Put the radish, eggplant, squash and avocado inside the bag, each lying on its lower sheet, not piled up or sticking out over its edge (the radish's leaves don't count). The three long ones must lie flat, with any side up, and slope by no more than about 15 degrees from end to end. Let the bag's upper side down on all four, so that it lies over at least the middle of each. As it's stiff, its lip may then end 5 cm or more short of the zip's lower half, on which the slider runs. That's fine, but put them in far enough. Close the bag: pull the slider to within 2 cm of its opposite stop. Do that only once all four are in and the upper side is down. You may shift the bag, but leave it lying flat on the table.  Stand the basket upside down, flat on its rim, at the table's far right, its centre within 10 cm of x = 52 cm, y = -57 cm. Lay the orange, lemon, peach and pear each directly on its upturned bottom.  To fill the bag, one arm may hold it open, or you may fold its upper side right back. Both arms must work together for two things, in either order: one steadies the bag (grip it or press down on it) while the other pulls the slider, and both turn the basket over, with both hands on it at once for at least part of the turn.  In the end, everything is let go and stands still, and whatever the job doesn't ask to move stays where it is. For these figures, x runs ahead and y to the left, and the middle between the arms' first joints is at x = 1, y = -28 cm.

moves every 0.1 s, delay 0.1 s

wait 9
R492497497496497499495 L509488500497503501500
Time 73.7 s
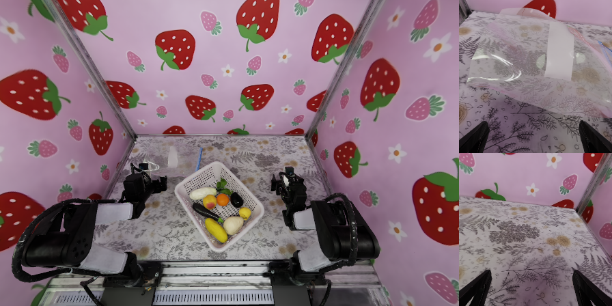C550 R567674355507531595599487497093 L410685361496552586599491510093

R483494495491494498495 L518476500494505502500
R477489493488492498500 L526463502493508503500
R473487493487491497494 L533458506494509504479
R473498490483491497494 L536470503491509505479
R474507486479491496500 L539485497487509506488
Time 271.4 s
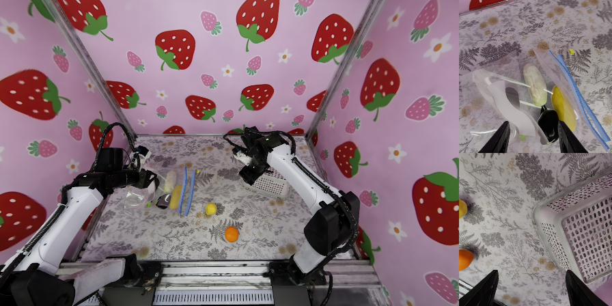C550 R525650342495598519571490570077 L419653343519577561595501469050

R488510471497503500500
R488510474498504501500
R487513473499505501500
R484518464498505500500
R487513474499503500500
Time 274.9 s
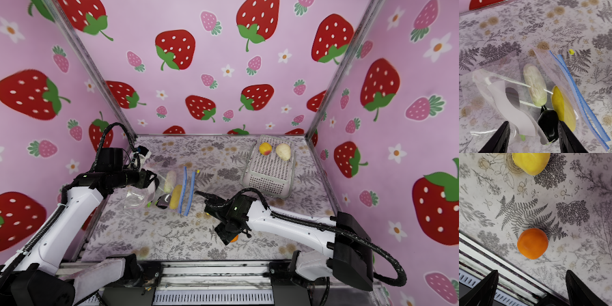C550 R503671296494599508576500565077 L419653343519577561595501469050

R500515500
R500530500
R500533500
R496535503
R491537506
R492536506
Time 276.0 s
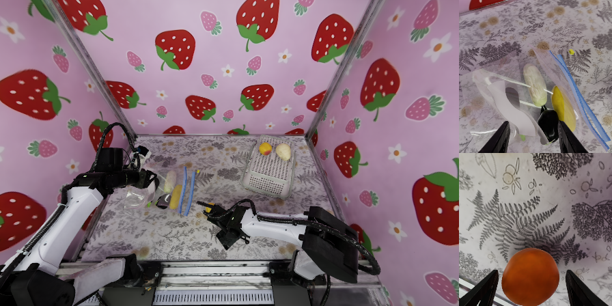C550 R503691296493599509576499564076 L419653343519577561595501469050

R499507502499500500490
R500506501499500500490
R501506500498500499490
R501506500498500499490
R502482499498500499490
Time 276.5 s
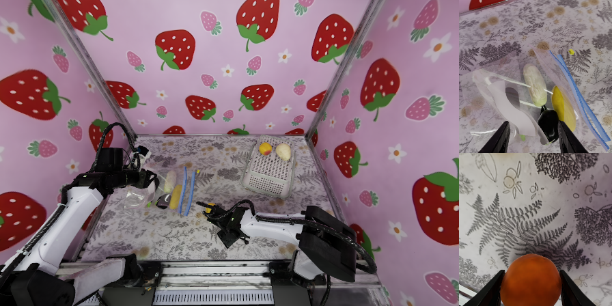C550 R503692296492599509576500564060 L419653343519577561595501469050

R503458498499500499490
R502435498499500500490
R502421498500500501490
R506419496499500500495
R512425493497500496495
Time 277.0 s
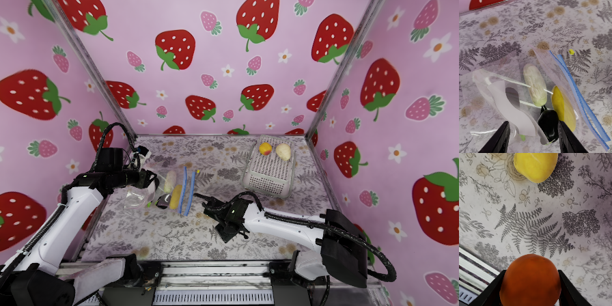C550 R500674297489599510576501564056 L419653343519577561595501469050

R515451491497500495495
R516474490497500495505
R517492490497500495500
R512495494498500496500
R507494496
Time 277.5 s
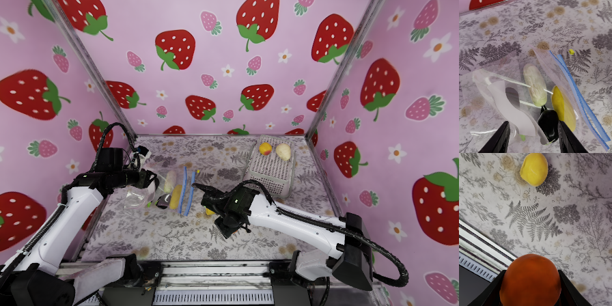C550 R502660297493599509576500564056 L419653343519577561595501469050

R505494497
R502493499
R500493500
R499494501
R499496501
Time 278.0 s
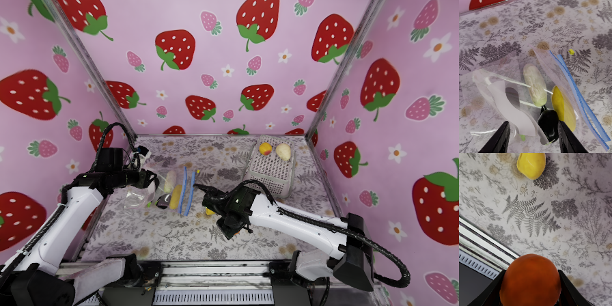C550 R504659296495600508576499565056 L419653343519577561595501469050

hold
hold
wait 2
R509499511500502501500
R518497523500503501500
R526495530500504501500
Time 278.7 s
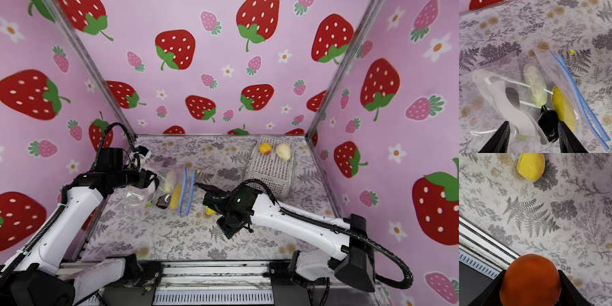C550 R505658297494599508577500563056 L419653343519577561595501469050

R529495531499502500500
R529496529499500499500
R527496528498499499500
R526496528498499500500
R526496529498499500500
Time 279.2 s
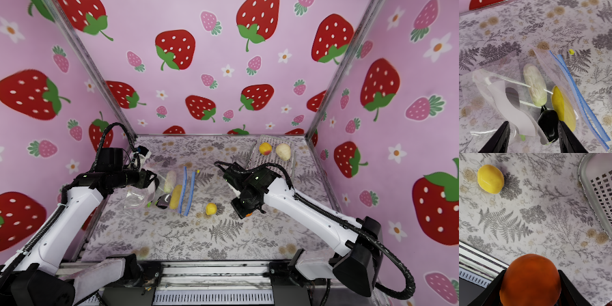C550 R517655311494599511583499555057 L419653343519577561595501469050

R526498528498499500500
R526500529497499499500
R525502529496498499500
R524503529496498499500
R525503529496499500500
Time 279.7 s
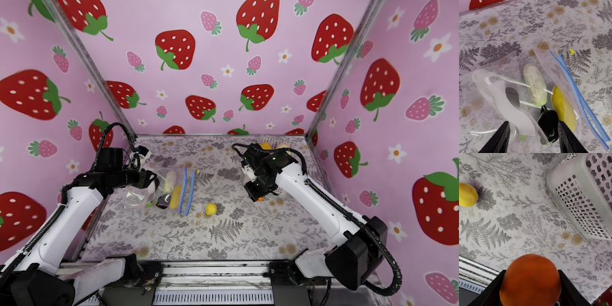C550 R528652323495599512587498550057 L419653343519577561595501469050

R525503530496499500500
R524503530496499500500
R524505530496500501500
R524506529496500501500
R525506529496501501500
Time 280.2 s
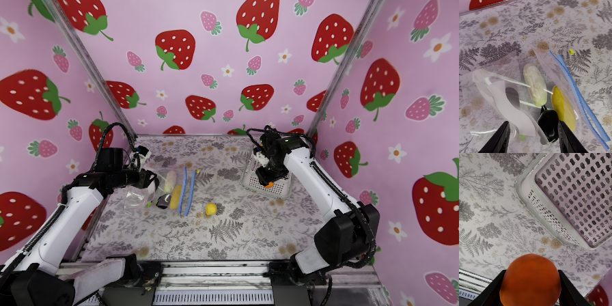C550 R541650338496599512589498545057 L419653343519577561595501469050

R525507530497501501500
R525508531496502501500
R525509530496502501500
R525511531496503502500
R525513530496503502500
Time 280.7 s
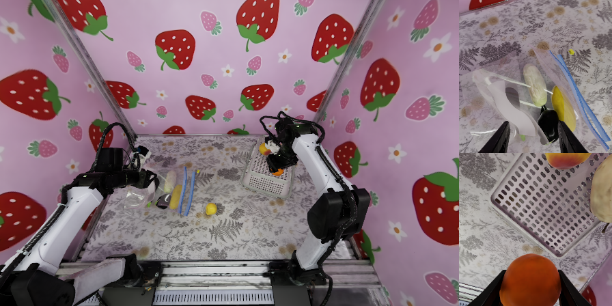C550 R553649351497599513592497538057 L419653343519577561595501469050

R524513529496503502500
R518527522496501502500
R511540515496500502500
R505543508496499502500
R501542507497498502500
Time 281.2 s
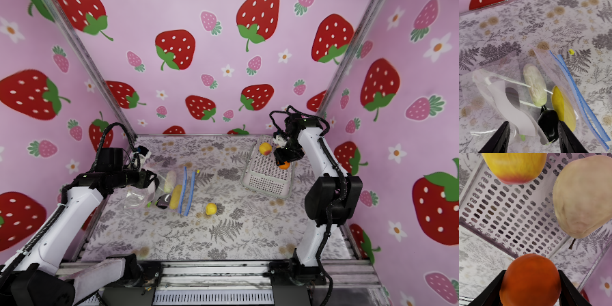C550 R562654360498599512595498533057 L419653343519577561595501469050

R499537507498498502500
R499529506499498502500
R499523505499499503500
R499519504498499503516
R499518502497499502516
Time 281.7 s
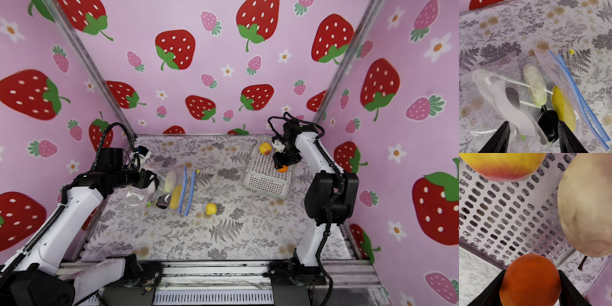C550 R563661361498599512594498533059 L419653343519577561595501469050

R499517500497499502511
R498517500497498502500
R499495498497498502500
R499472495496499502500
R488459490497499502500
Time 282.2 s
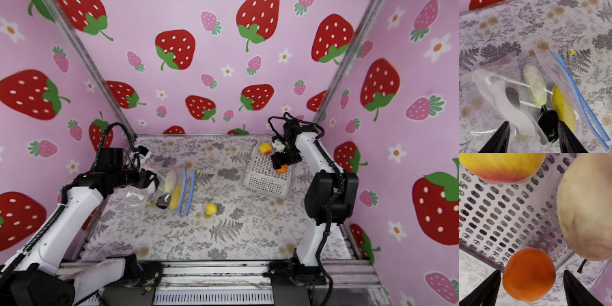C550 R563660362498599512594498534072 L419653343519577561595501469050

R476455483497499502500
R464478471494499502500
R455492467493500501500
R454499467495501501500
R458500470498502501500
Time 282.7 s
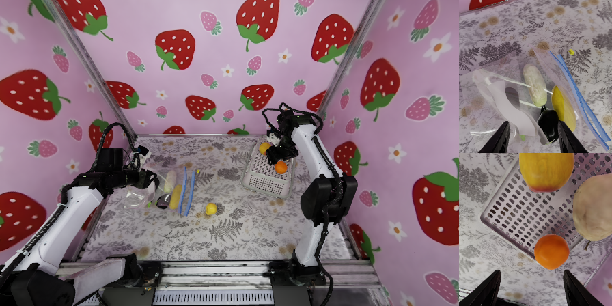C550 R552649358496599510593500536072 L419653343519577561595501469050

R461500473500503500500
R462499478501504500500
R461500481502504500500
R461501481502504500500
R462502480502504500500
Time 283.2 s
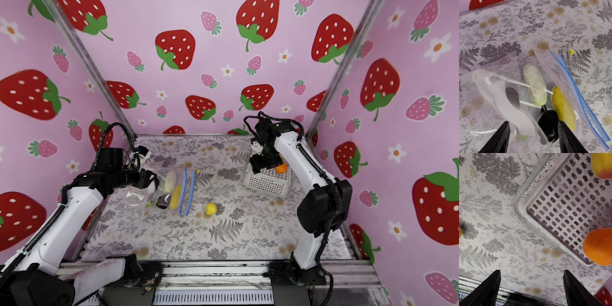C550 R535651348495600507593502537072 L419653343519577561595501469050

R462503481503504500500
R462504481503504500500
R463506482503504500500
R463508483503504500500
R464510483503504500500
